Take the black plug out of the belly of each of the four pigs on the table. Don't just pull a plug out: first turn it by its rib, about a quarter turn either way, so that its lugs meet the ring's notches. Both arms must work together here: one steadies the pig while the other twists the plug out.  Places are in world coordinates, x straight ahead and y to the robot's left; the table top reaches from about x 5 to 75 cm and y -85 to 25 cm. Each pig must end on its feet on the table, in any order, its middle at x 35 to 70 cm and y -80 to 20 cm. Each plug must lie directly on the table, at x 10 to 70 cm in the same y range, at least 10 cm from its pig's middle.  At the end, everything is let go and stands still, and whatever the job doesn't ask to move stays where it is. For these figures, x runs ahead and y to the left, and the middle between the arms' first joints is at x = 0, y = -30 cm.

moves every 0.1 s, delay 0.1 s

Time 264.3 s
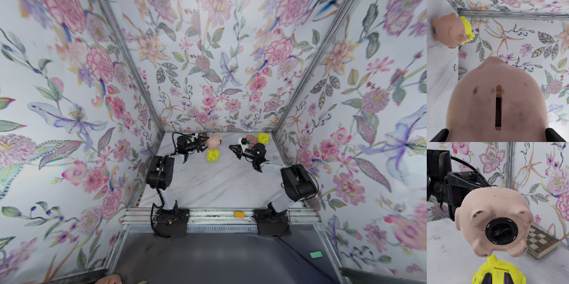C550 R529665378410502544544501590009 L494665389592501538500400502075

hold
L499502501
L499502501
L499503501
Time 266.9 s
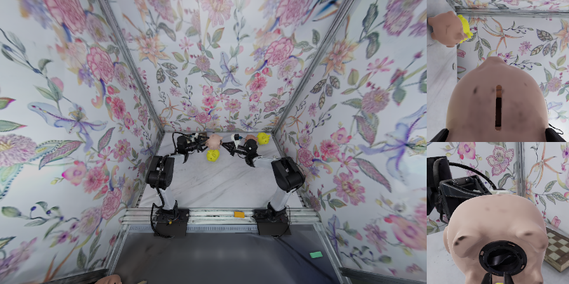C550 R517666383407501537536524590009 L494665389593501538500400502075

R499500499431499526500
R499500499448499520500
R499500499466500513500
R499500499482500507500
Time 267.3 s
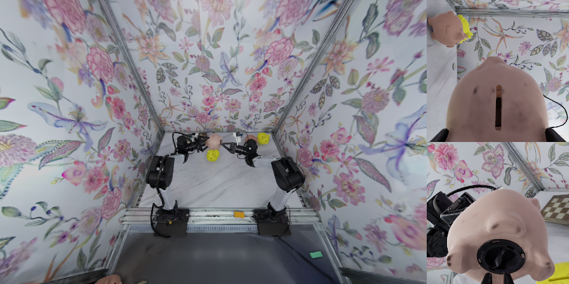C550 R517666383407501536526572564009 L494665389593501538500400502075

R499500499490500504500
R500500500495500502500
R500500500497500501500
hold
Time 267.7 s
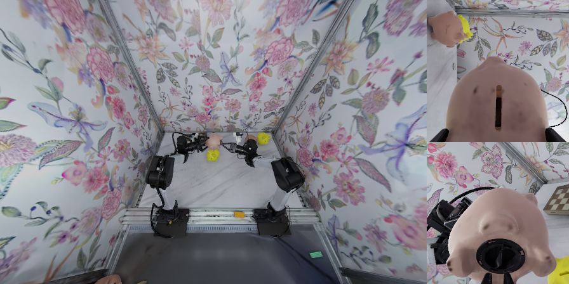C550 R517666383407501536523578559009 L494665389593501538500400502075

hold
hold
R501500498 L502500498
R501500496 L505500497500501500490
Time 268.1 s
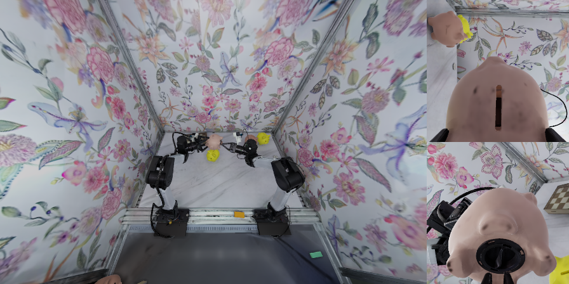C550 R517666383407501536523578558009 L494665389593501537500400502075

R501500496 L507500496
R501500497 L509500495500502500490
R502500497 L508500495500502500490
R502500497 L508500495500502500490
R502500497 L508500495
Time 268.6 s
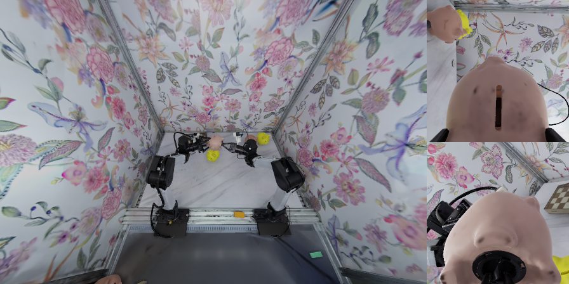C550 R517666383407501536523578558009 L497665388594501535500400502075

R502499497 L508500495500502500490
R501497498 L507500495
R501496499 L506500495500502500490
R501496499 L505500495
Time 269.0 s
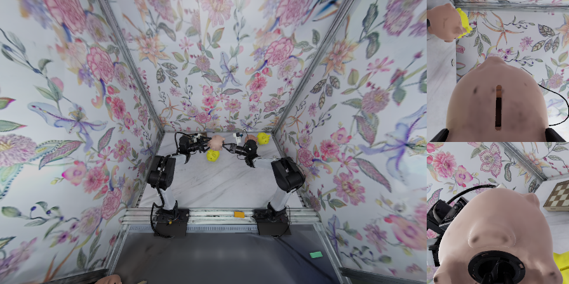C550 R517667382407502536523579557009 L498665388594501535501400502075

R501497500 L505499495
R501497500 L505500495
L504499495
L504499495
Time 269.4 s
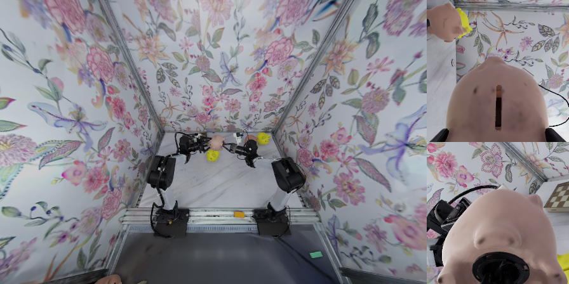C550 R517666382407501536523578558009 L498665387594501535501400502075

L504500496
L503500496
L503499496
L503500496
L503500496
L502500496
L502499496
L502499496
L502499497
L502499497
L502499497
L501499497
R499500500500500500491 L501499497
R499499500500500500491 L501499497
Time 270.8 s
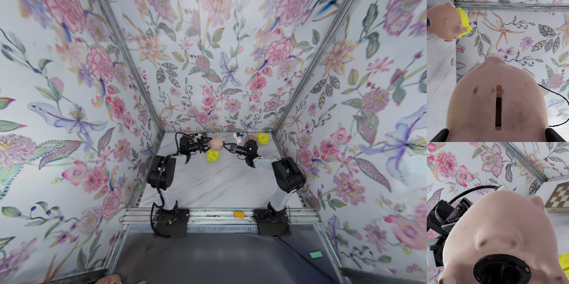C550 R518666382407502536524578557002 L499665387594501535500400502075

R498498499 L501500498
R498498499 L501500498
R498498499 L501500498
R498498499
R498498499522500493500
R498498499543500485500
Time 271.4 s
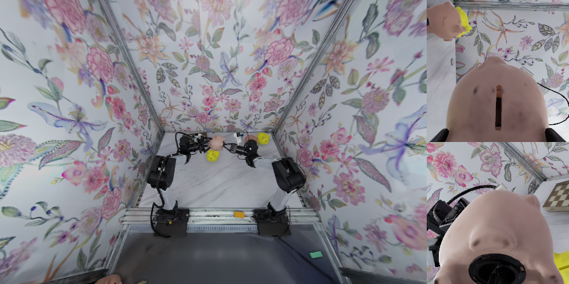C550 R518666382407502536524576560001 L499665387594501535500400502075

R498498499560500478500
R498498499569500475500
R498498499574499473500
R498498498576499472500 L501502499
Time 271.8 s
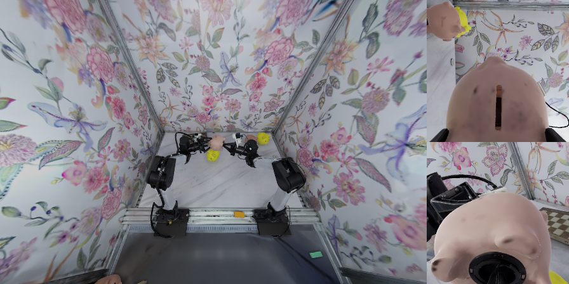C550 R518666383407502538538516591001 L499665387594501535500400501075

R497498498577499471500 L501502499
R497498497578499471500 L501503500
R496498496557498479500 L501503500
R496498495536497487500 L501503500
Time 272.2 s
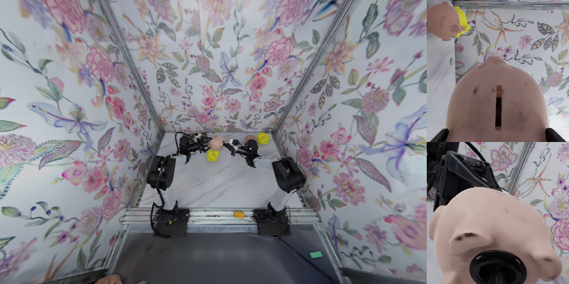C550 R519666384408502540534450580001 L499665387594501535500400501075

R495498495519497493500 L501502500
R495498494511497497500 L501502500
R495498494506496499500 L501502500
R495498494503496500500 L501502500
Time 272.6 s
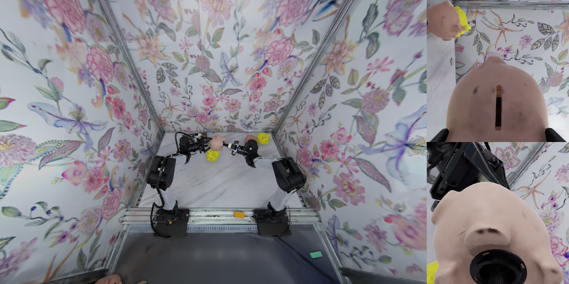C550 R519666384409502540531440574000 L499665387594501535500400501075

R495498494502496500500 L501502500
R495498494501496500500 L501502500
R497498493501497500500 L501502500
R500498492 L501502500
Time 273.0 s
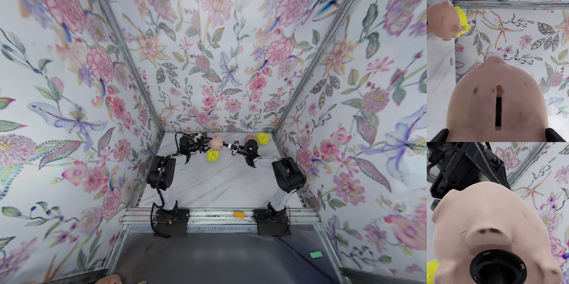C550 R519666384409502540531439573000 L499665387594501534500400501075

R504498490500498500500 L501502500
R508498489499499501500 L500502501
R513498489499500501500 L500502502
R517498490499501501500 L497502504
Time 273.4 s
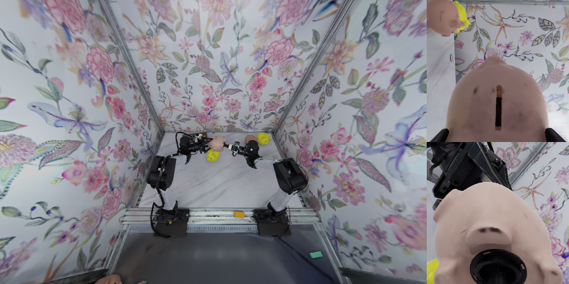C550 R521666381409503541531439573000 L500665385595501531500400501075

R523498490495503497500 L490500509502497506490
R528499490491505494500 L481498514504495511490
R534500488487508491500 L470496521508494517490
R540503490484511489500 L456496528511493522490
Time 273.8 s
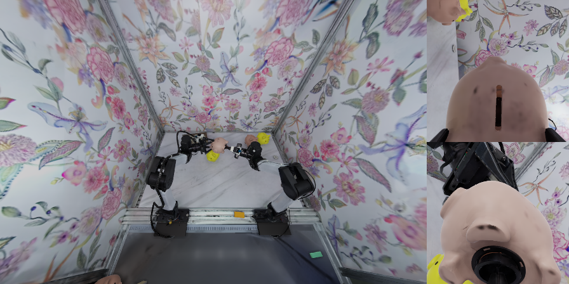C550 R526663377410507543531439573000 L501664384596507527507400499075

R539520488477512486500 L450496530513493524490
R537541488470513483500 L450495526515495526490
R537550488467514482500 L452496520515497526490
R538548486467515482500 L452500518514498527490
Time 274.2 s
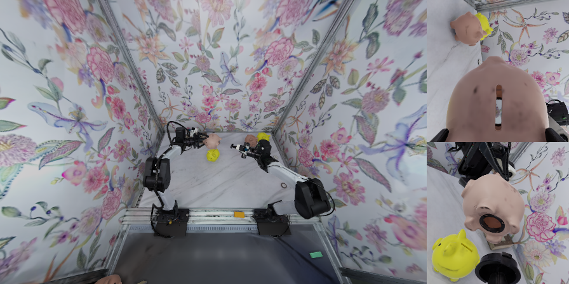C550 R537663372418525552533447578000 L487660392591525532531406485075

R539541485469515483500 L451505519513497528490
R539536483470514484500 L450512521511497529490
R539536482470514484500 L450520520510496529490
R539538480470514484500 L450522519510497530490
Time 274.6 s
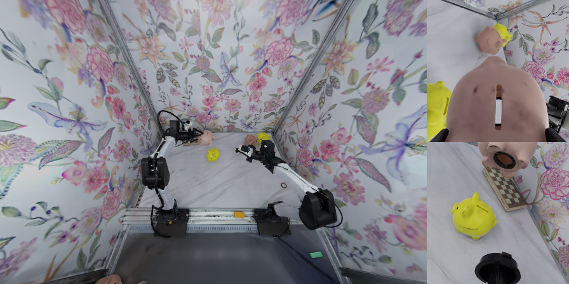C550 R546667368429544554536457583000 L477657397585538536549417474075

R538540478470514484500 L451527518510497530490
R537541477471514484500 L453528519511497530490
R534543478471514484500 L457534517512497530490
R533543479472515484500 L461538516513497530490
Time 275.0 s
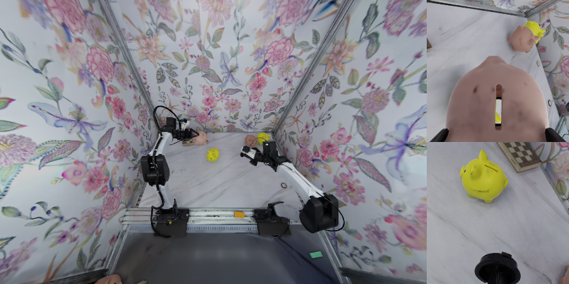C550 R554675364443565551541469586000 L467664400574554541567434466075

R530545481472515484500 L467543515514497530490
R527548482471515484500 L471548513514496530490
R524551484471516484500 L478546511516496530490
R520551484471516485500 L483535512520497530490
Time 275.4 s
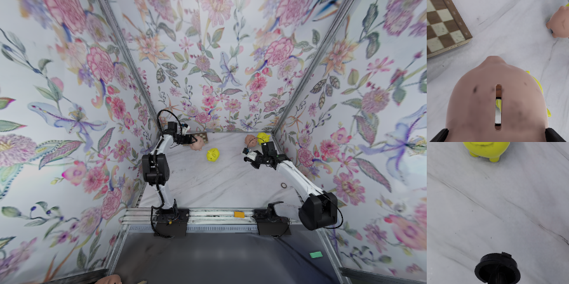C550 R561685361460581542547479585000 L462682399559568543580453463075

R516549485472516485500 L487526515523497530490
R514548487473517485500 L486522518525497530490
R512547488474517485500 L484521520524496528490
R512546488474517484500 L483519521522495525490
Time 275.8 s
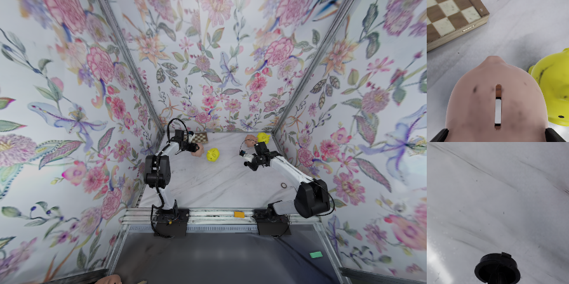C550 R563697359476593528555489583000 L465696396544575549586479455075

R512545488474518484500 L481511523518494518490
R512543488475517484500 L480503524516494512490
R512533487480514488500 L479500521512494508490
R512529485482512489500 L481500517509494506490
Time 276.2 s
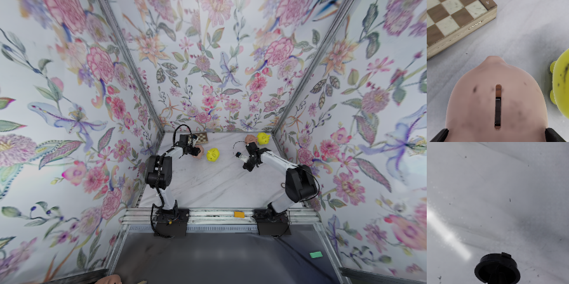C550 R563708360491599514563495577000 L466701398537574556588493452074

R511526485484511491500 L482501515507494506490
R509527486484509492500 L482502514505494505490
R509525485485508493500 L483503513505495505490
R509522484487506494500 L483502512504495505490
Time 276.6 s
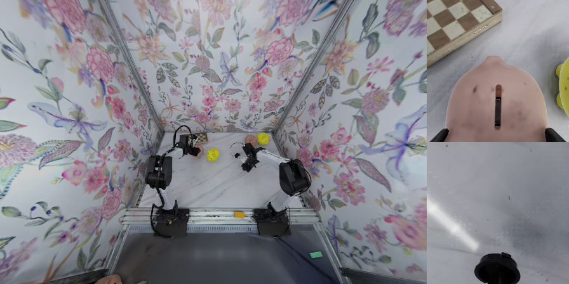C550 R564714359497600507568497573000 L465701399536573559588495453074

R508518485490505495500 L484503512504495505490
R508518486491504496500 L484502512504495505490
R508520486491504497500 L484502512504495504490
R509523484490504497500 L484502512503495504490
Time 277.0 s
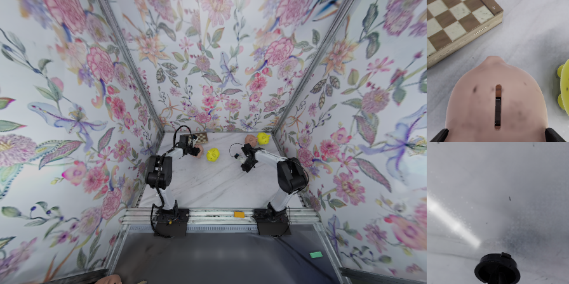C550 R564715360497600507569496573000 L465701400535573559588496453074

R509525482489504496500 L486502510503496504490
R510523481489504496500 L488502507502497503490
R510519482489504496500 L491501504501498502490
R510517482489503497500 L495501502
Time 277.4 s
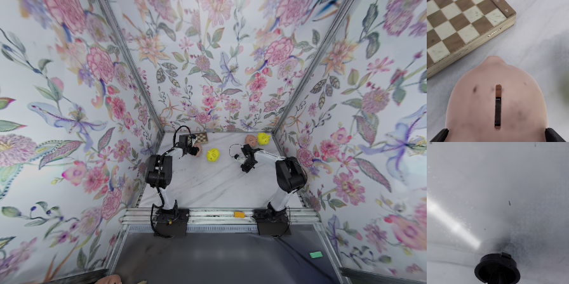C550 R564717360498600507569497572000 L462701402531572562590500456074

R509516482489503497500
R509515482489503497500
R510515482489503496500
R510513483490503496500
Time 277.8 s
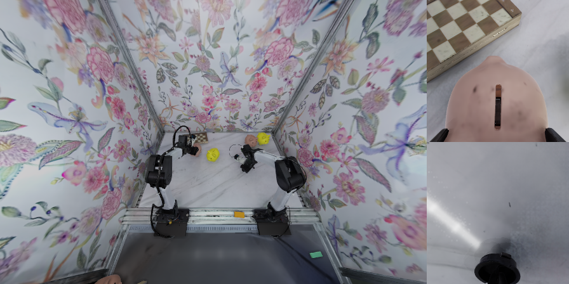C550 R564719359499600504569498572000 L461701402530572563590501456074

R508508486493502497500
R505503490496502499500
R503500495
R502500497
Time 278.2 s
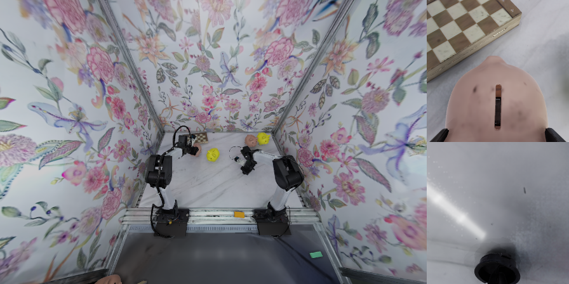C550 R565721356500600499570500571000 L461701402530572563590501456074

R502500498
R502500498
R502500498
R501500498
R501500498
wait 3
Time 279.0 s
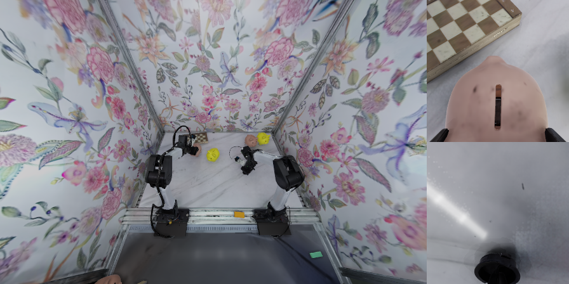C550 R566721356500600498571501570000 L461701402530572563590501456074

R500500499500499500514 L501500499499500500520
R500500499500499500509 L501500499499500500520
R499500500500499500506 L501500499499500500518
R498498503 L501498500
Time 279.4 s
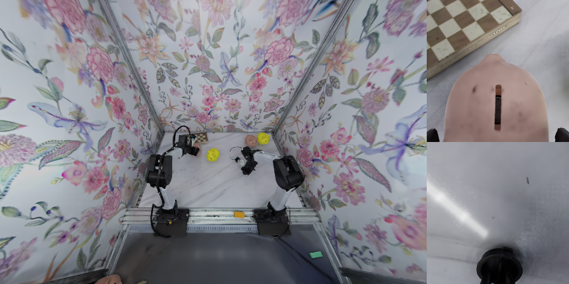C550 R566722355501600497571501570009 L461702402530573561590500456093

R498498503 L501496501
R498498503 L501496502
R498498504 L501496502
R498494504503500501500 L500492500503500499500
R498489504504500501500 L499489497503499499500
R498479504508500503500 L496480492505499499500
R499469505511500504500 L494471487507498499500
R498456505514500508500 L493461479506499499500
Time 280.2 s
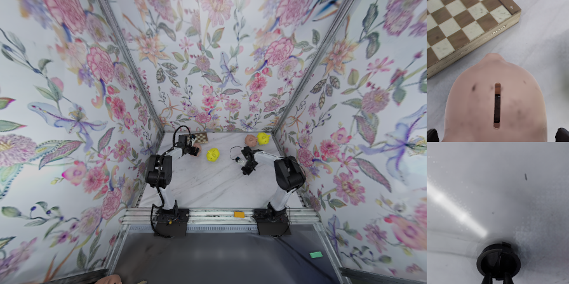C550 R566718355500600501571500570009 L461699401530572563590501456093

R497448506514499512500 L493456474504499499500
R495448507514498514500 L503467471502500499500
R493451509512497516500 L514482468500502499500
R489455511511496516500 L520497468498503499500
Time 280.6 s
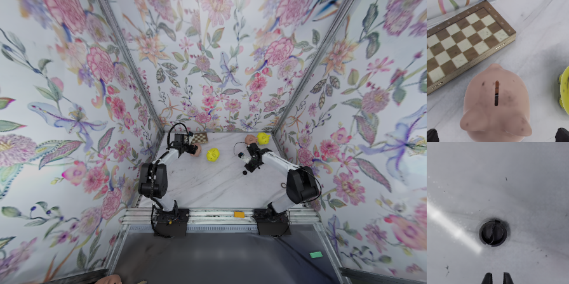C550 R567703356490598515571497570009 L460684395530566569590504457093

R484454517512496518500 L526506468497504499500
R481451521514496519500 L527506471499503499500
R479450523515496519500 L526503474500502499500
R478449526516496519500 L526501477502501499500
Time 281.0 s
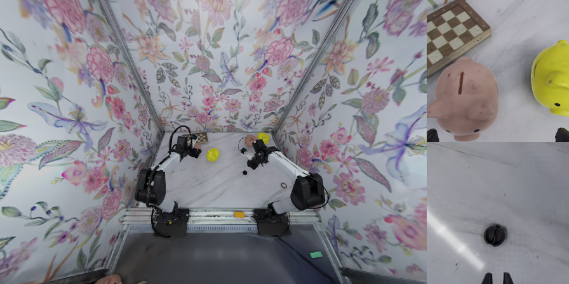C550 R564691360475594524570501571009 L471686386536568564586501450093

R477448528516495519500 L525499481503501499500
R478450529516496518500 L523499483504500499500
R482459524514496515500 L514498489504499499500
R483463522514497515500 L513497490504498499500
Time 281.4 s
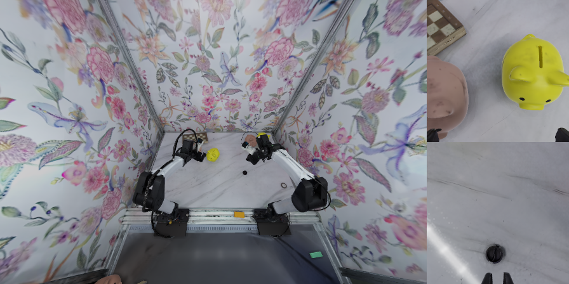C550 R561682364464588531569503573009 L479687381539567563584502446093

R484465520514497514500 L513497490504498498500
R484462522516497515500 L514497489504499498500
R485461522516497514500 L513498489504499498500
R487462521515498513500 L509497492504499499500
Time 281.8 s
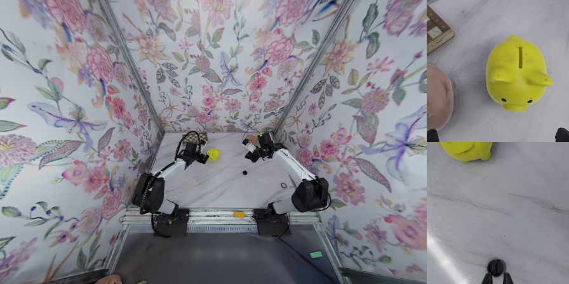C550 R558678367455582535567505574009 L484687377541566563583502444093

R489467518513498510500 L504497495503498499500
R489469516513498510500 L503497496503498499500
R490469516513498510500 L503497495503499499500
R490468516513499511500 L506497494504500498500
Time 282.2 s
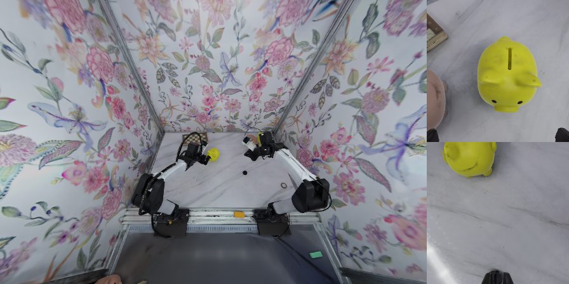C550 R557675369451579538566505575009 L486687377541565564583502444093

R491469516513499511500 L506498493504500498500
R490470515513499511500 L506498493504500498500
R491473513511499509500 L504497495503500499500
R492477510509499508500 L501496497503499499500
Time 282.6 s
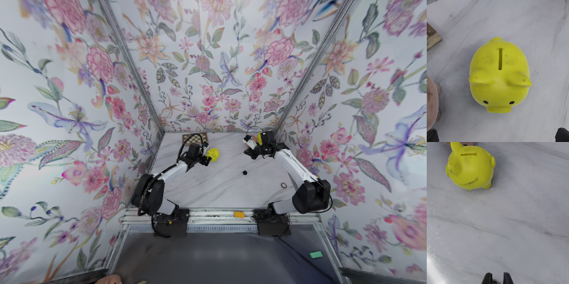C550 R556671371447574542565504576009 L488687375543564563581502442093

R494481508508499506500 L499496498503498499500
R495482508507499506500 L499496499503498499500
R495482508507499505500 L499496498503498499500
R495483508507499505500 L499496498503498499500
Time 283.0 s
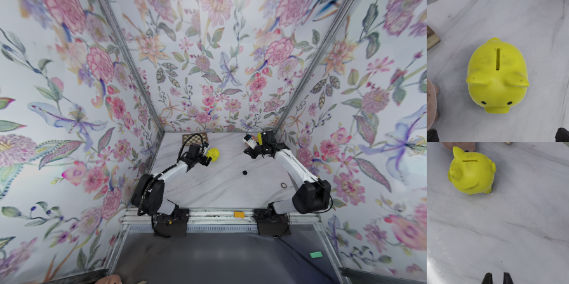C550 R555671372445573542565505576009 L488687375543564564582502442093

R495484507507500504500 L499497499
R497487506506500503500 L499498500
R498491504504500502500
R499497502
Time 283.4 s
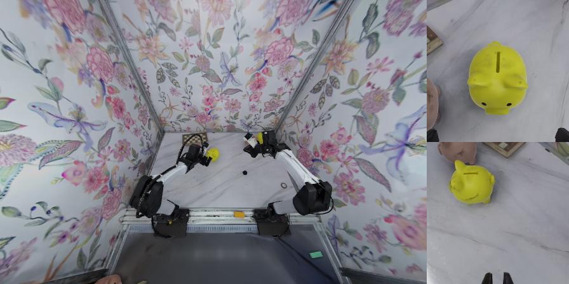C550 R554666373443567546564502576009 L488686374543562566582503443093

hold
hold
R501502500
hold
R501502500
R501502500
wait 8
L507509510497501501500
L514517521495501502500
L514516521495501502500
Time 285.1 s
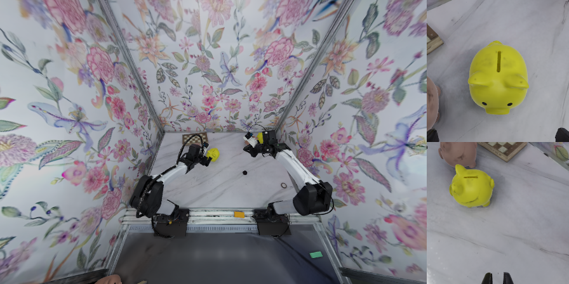C550 R554666373442567546565503576009 L489688376543564564582502443093

L516518525496501502500
L516514524497501502500
L516512525497501501500
L515514522497501501500
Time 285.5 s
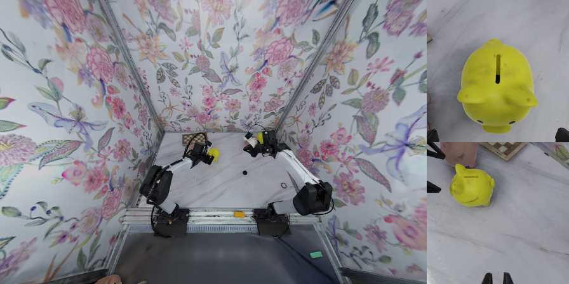C550 R554667373442568546565503576009 L494695383541569560581501442093

L511513518
L511513516498501501500
L510510514
L509507513499501500500
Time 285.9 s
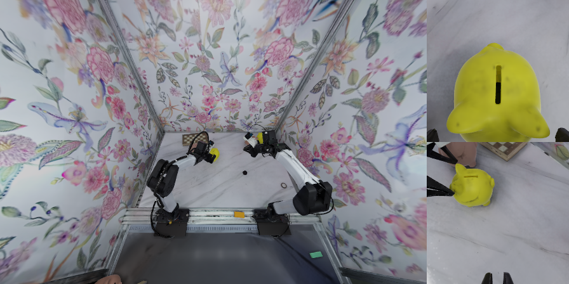C550 R554667373443568546565503576009 L496699386541571558581501442093

L508506512
L508506512499501500500
L508507511
L508508511
